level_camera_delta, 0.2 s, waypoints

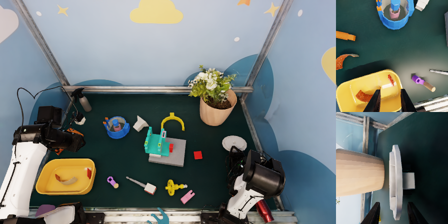R 347 851 432, 12 35 93, 17 91 -37, 42. L -370 667 376, 11 91 41, 96 0 -26, 30. Camera 898, 0 77 63, 100 0 0

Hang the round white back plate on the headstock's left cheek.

R505497510503506498501 L500500500500500500501
